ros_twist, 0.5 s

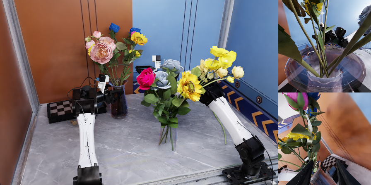R 610 -4 241, 50 81 30, 77 -25 -59, 57. L 546 119 161, 23 -96 14, -97 -23 1, 69. Camera -512 271 721, 85 -21 -48, -24 -97 0

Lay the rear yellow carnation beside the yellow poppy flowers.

right_twist: {linear: {x: -0.022, y: 0.016, z: 0.018}, angular: {x: 0.10, y: -0.10, z: 0.06}}
right_gripper: {position: 0.058}
left_twist: {linear: {x: 0.000, y: 0.000, z: 0.000}, angular: {x: 0.00, y: 0.00, z: 0.00}}
left_gripper: {position: 0.055}
